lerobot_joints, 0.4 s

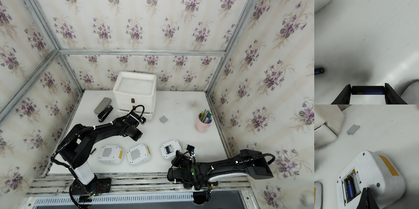R joints 86 53 10 -34 58 103, 149 -189 63, 87 9 -48, -14 -89 -42, 0. L joints -39 100 58 -26 3 5, 291 63 41, 26 -26 -93, -69 -72 1, 44. Camera -145 -16 882, 64 -7 -77, -6 -100 3
{"right_j1.pos": 86.1, "right_j2.pos": 53.4, "right_j3.pos": 10.5, "right_j4.pos": -34.5, "right_j5.pos": 58.5, "right_j6.pos": 102.9, "right_grip.pos": 0, "left_j1.pos": -38.6, "left_j2.pos": 100.5, "left_j3.pos": 58.3, "left_j4.pos": -26.2, "left_j5.pos": 3.2, "left_j6.pos": 5.2, "left_grip.pos": 46}

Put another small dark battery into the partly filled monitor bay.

{"right_j1.pos": 86.1, "right_j2.pos": 53.4, "right_j3.pos": 10.5, "right_j4.pos": -34.5, "right_j5.pos": 58.5, "right_j6.pos": 102.9, "right_grip.pos": 0, "left_j1.pos": -56.4, "left_j2.pos": 103.5, "left_j3.pos": 75.7, "left_j4.pos": -41.7, "left_j5.pos": 2.5, "left_j6.pos": 5.9, "left_grip.pos": 35}
